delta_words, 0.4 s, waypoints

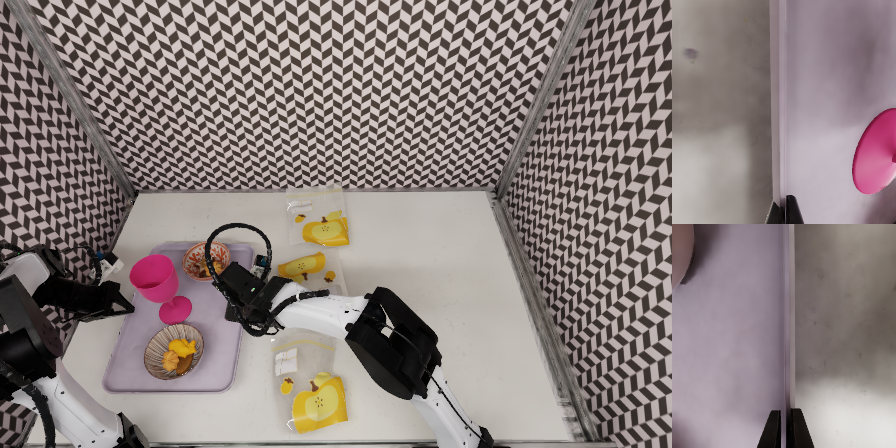R -217 801 407, -39 83 39, 90 43 0, 3. L -486 797 406, 45 87 20, 89 -46 1, 2. Camera 868, -1 77 64, 100 1 0

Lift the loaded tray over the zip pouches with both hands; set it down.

R right 65 up 50 away 1 tipleft 1 close 3 L right 67 up 49 away 1 ccw 1 close 2
